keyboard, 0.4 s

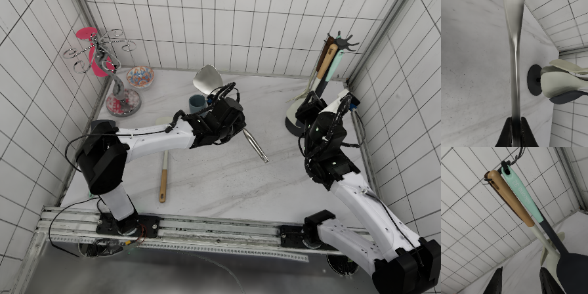R 294 553 500, 21 4 98, 79 59 -19, 35. L 81 697 515, 48 61 63, 67 -71 19, 8. Camera 867, 2 86 51, 100 -3 0

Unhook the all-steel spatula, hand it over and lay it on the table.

R> d33 r12 w19 k1 q2 l15 L> d14 f23 s26 k7 e9 j11 x8
